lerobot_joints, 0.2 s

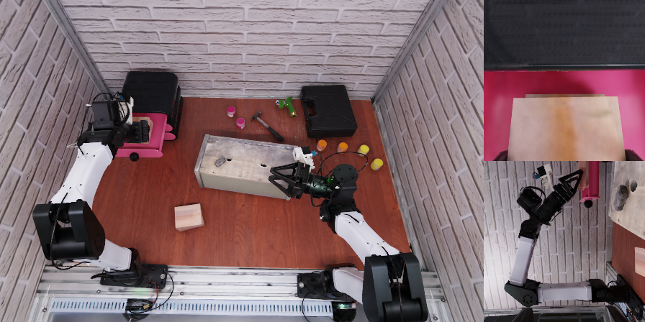R joints 9 71 27 43 -70 91, 261 -107 237, 20 98 -1, -3 0 -100, 47. L joints 8 88 71 -29 4 4, 432 349 186, 69 2 -73, 3 -100 0, 72. Camera -94 -28 961, 48 2 -88, 6 -100 1
{"right_j1.pos": 8.6, "right_j2.pos": 70.6, "right_j3.pos": 27.3, "right_j4.pos": 43.4, "right_j5.pos": -70.1, "right_j6.pos": 90.7, "right_grip.pos": 53, "left_j1.pos": 7.9, "left_j2.pos": 88.4, "left_j3.pos": 71.3, "left_j4.pos": -29.3, "left_j5.pos": 4.1, "left_j6.pos": 4.3, "left_grip.pos": 82}

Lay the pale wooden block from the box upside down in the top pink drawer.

{"right_j1.pos": 8.6, "right_j2.pos": 70.6, "right_j3.pos": 27.3, "right_j4.pos": 43.4, "right_j5.pos": -70.1, "right_j6.pos": 90.7, "right_grip.pos": 54, "left_j1.pos": 7.9, "left_j2.pos": 89.3, "left_j3.pos": 70.4, "left_j4.pos": -27.7, "left_j5.pos": 4.5, "left_j6.pos": 4.7, "left_grip.pos": 62}
